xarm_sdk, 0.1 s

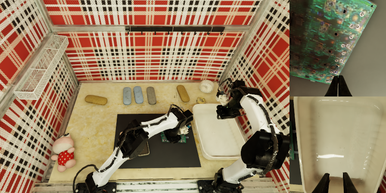R 314 -361 174, 16 2 -99, 9 -100 0, 20. L 249 -88 40, -1 1 -100, -96 -29 0, 3. Camera -128 80 895, 64 -3 -77, -2 -100 1
right.set_servo_cartesian([313.7, -360.9, 174.4, -179.9, -9.1, 5.2])
right.set_gripper_position(181)
left.set_servo_cartesian([248.6, -87.9, 39.8, 179.8, 0.9, -73.0])
left.set_gripper_position(32)

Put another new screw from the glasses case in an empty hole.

right.set_servo_cartesian([313.7, -360.9, 174.4, -179.8, -9.2, 5.3])
right.set_gripper_position(184)
left.set_servo_cartesian([252.5, -85.1, 29.8, 179.5, 0.9, -73.1])
left.set_gripper_position(0)
